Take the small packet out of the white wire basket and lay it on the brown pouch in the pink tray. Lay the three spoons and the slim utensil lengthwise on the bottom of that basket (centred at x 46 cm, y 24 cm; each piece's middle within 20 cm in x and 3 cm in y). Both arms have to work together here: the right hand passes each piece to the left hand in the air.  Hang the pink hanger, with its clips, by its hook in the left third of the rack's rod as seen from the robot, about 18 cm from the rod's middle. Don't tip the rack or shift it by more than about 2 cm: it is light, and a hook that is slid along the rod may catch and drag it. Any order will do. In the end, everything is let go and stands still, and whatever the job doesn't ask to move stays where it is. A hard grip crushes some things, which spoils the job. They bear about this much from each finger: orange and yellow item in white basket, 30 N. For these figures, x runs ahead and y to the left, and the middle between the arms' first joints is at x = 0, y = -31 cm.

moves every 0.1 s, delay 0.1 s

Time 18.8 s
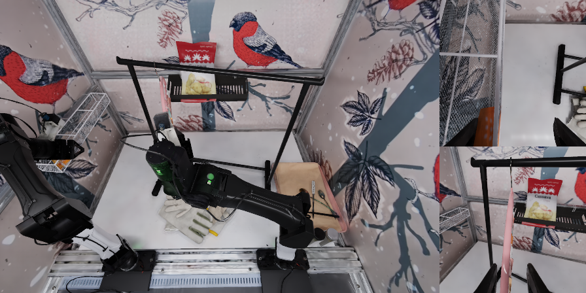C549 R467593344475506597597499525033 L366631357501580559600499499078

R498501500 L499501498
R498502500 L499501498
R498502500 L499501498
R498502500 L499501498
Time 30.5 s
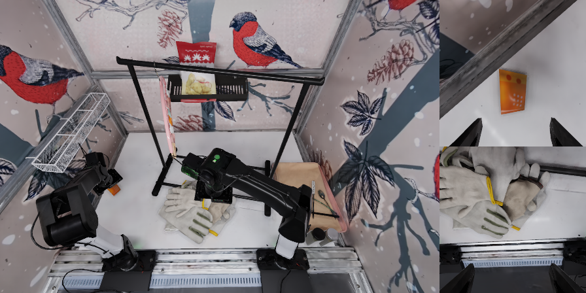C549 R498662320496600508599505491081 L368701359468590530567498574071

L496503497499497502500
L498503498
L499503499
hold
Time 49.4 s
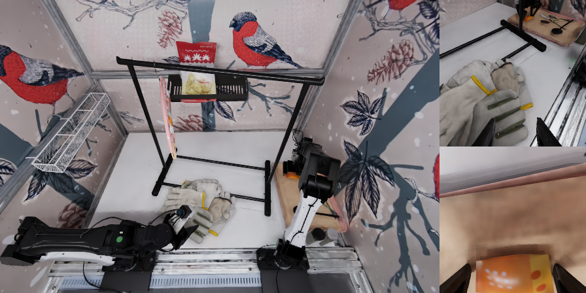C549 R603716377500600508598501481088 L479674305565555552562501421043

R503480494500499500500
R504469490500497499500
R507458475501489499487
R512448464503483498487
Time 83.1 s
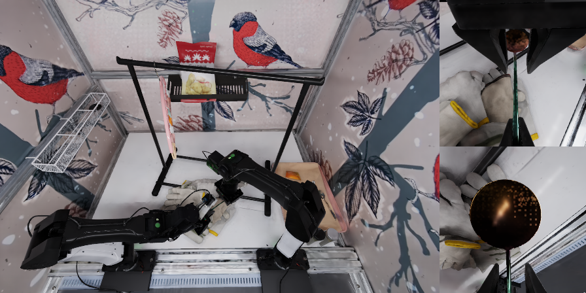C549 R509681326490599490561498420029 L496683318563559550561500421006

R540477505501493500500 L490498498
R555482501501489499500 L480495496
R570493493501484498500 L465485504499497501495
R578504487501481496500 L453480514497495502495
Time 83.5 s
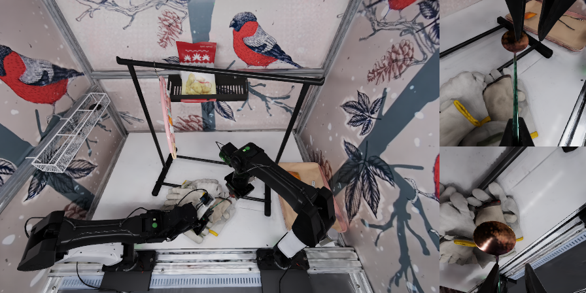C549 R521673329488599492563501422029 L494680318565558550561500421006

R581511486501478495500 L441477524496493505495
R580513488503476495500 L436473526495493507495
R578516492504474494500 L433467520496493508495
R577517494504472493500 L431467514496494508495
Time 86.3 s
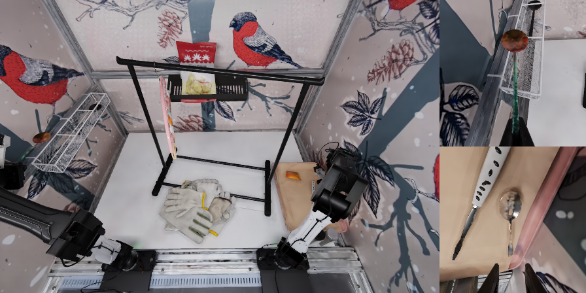C549 R631700339524595480596480519029 L355614327473561574596522517006

L506502503502502496495
L504503502502502496495
L502503501
L500503501
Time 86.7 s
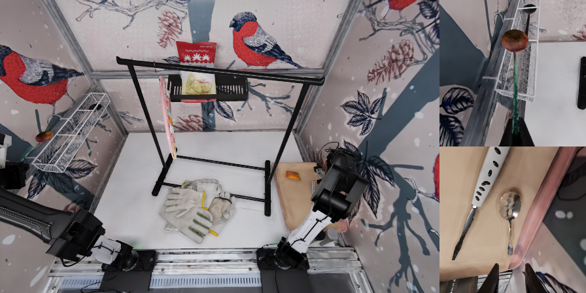C549 R631700340524595480596480519029 L357614328477560576597519515006

L499502500
L498502500
L498502500
L498501500
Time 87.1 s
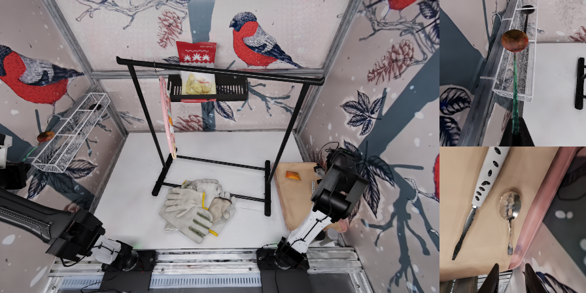C549 R631700340524595480596480519029 L357614328478560577597517514006

hold
hold
hold
hold
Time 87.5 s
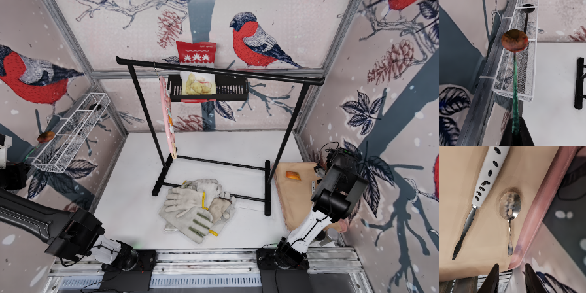C549 R631700340524595480596480519029 L357615328479561577598516514006

hold
R502512499500500500496 L498507503494500500495
R504524498 L497516506489501499495
R506536497500499500492 L495523512485503499495
R505542495500498501494 L494527516483504498495
R504535498 L493522521486505500495
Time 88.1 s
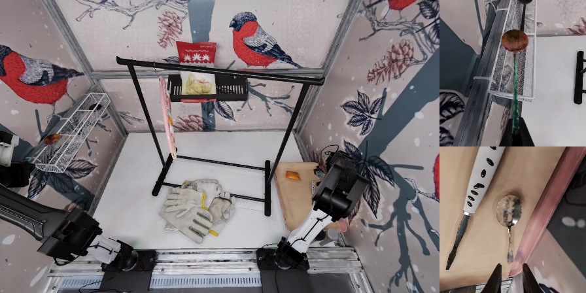C549 R632704339523595480596480518023 L356618330481565573598516511006

R504526501 L492517524490506501495
R502517504502498499500 L492511527494506502495
R500513503 L490506530497506503495
R498511501 L490504532500504504495
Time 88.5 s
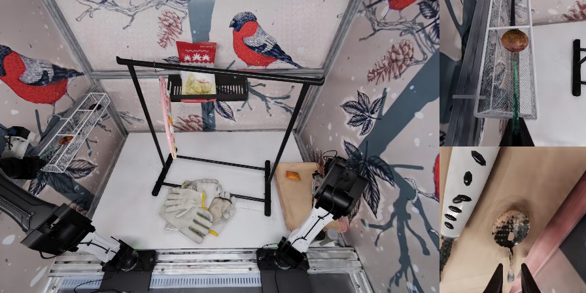C549 R634713338524595480596480518021 L355625340491574567599514498006

R497509499 L491504534502503504495
R496507498 L492504535503501503495
R496507498 L492507536502500502495
R496507497 L492511537
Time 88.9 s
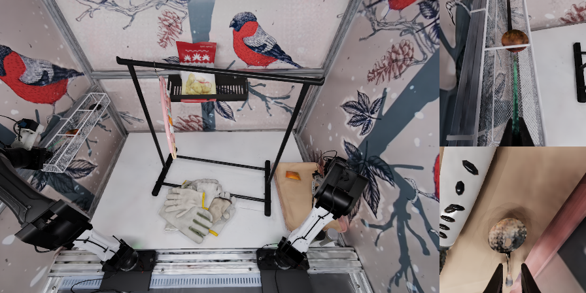C549 R634714339524595481596479518021 L354626350493572569598516493006

R496507497 L493513537501498501495
R496505498 L494514536
R498503499 L495513536500497501495
L495511534500497502495
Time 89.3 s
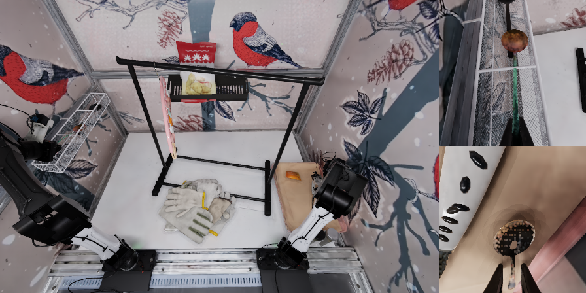C549 R634715338524595480596480519021 L354630361494571570598516492006

L495511531499497502495
L495509524499497502495
L495507520499497501495
L495506513498497501495
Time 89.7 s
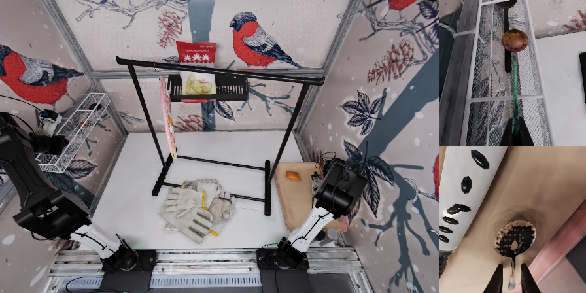C549 R634715338524595480596480520021 L354633369494571570598516492006

L495504509498497501495
L496503505498497502495
L497500503499497502495
L498500502499497502514
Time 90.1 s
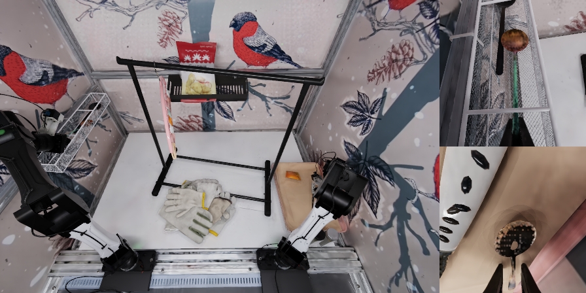C549 R634715338524595480596480520021 L353634372494571570599515492006

L498500502499497502513
L498495499500496502509
L499489496503495502500
L501477489507491502500
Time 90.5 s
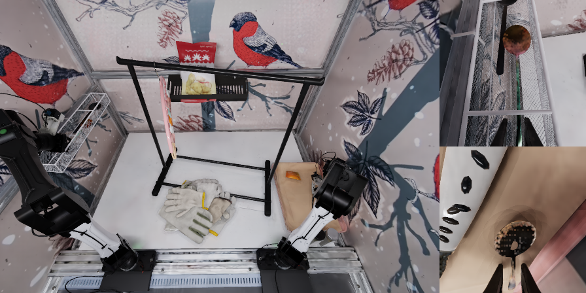C549 R634715338524595480596480520021 L353634372492572569599516494018

L503466482511487503500
L505460478513486503500
L505458479513486503500
L502471487510490502500
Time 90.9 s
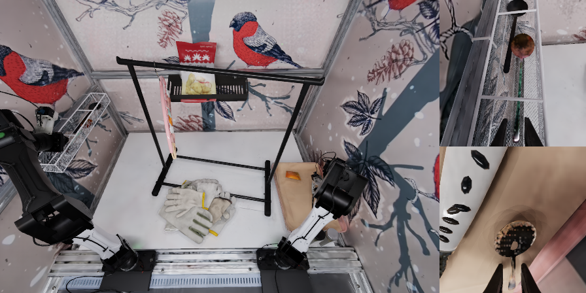C549 R634715338524595480596480520021 L354627368484566573598518506018

L498487493505494501500
L496499496502496500500
L496501497
L497500497
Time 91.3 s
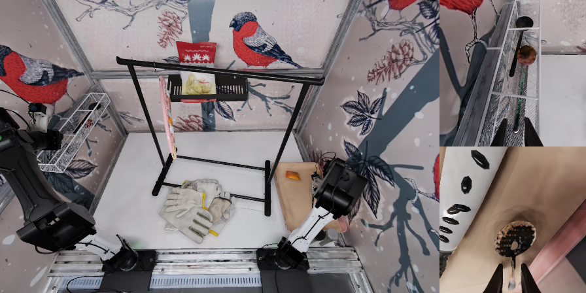C549 R634715338524595480596480520021 L355622366479562576598518513018

L497497497
L498497497
L499497496
L500497497
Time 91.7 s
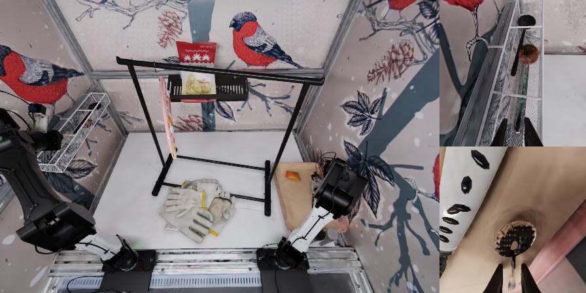C549 R634715338524595480596480520021 L354622366478562575597518514018

L501497498
hold
hold
hold
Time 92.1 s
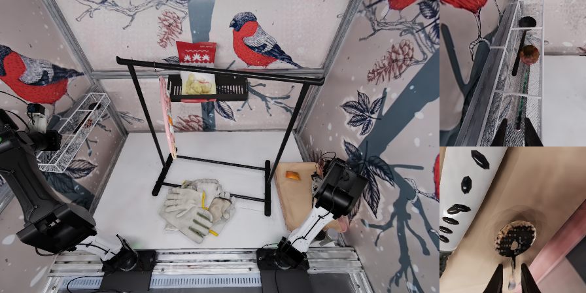C549 R634715338524595480596480520021 L354621365477561576597518515018

hold
R499500500500500500490
R499500500500500500490
R500501500500500500483
R500500501501500499488
R500500501501500499494
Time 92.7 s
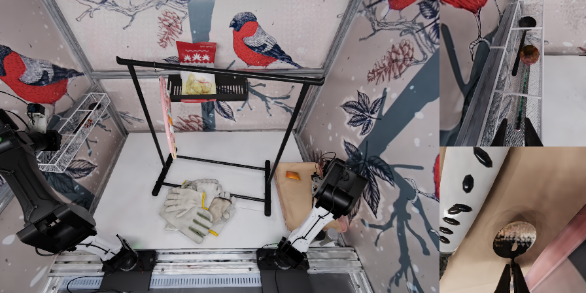C549 R633716338524595480596480520006 L354621365477561576597518515018

R500500501501500500495
R500500501500500500495
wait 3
R499492501 L521498497500502500500
R498485501 L541496495500505501500
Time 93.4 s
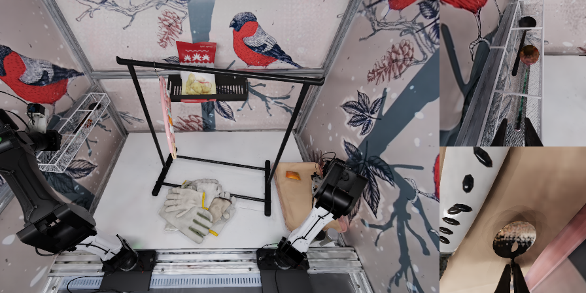C549 R634716338524595480596480520006 L354621365477561576597518515018

R493473500 L565497488500507501500
R489461499 L580497484500509501500
R479449501503503500495 L582506478499509500510
R470442504506505499495 L578515476498508499510
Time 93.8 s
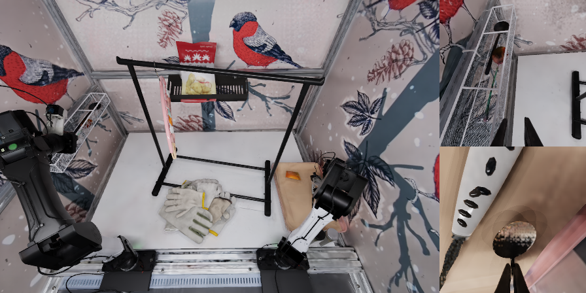C549 R632714336522595478596482520006 L371620363482560578598520507018

R453446503509510502495 L573529476496509497506
R440453501511515505495 L570536477494509496500
R428462494512521508495 L566540478494510496500
R421469486512525511495 L565541478494511496500
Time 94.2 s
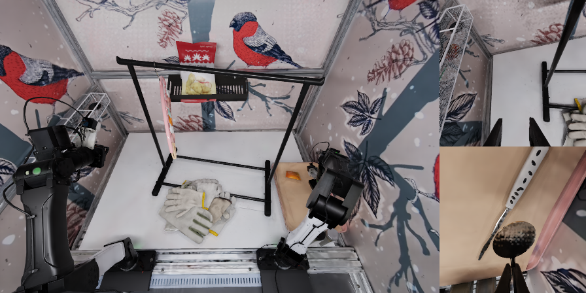C549 R618698340522597487597480512006 L403626353497561579597519489028

R419472478511528513495 L561543476495512496507
R420473474510530513495 L560541476496513496507
R422475469508531514495 L559540475498514495500
R422478466506531515495 L560538474499514494500
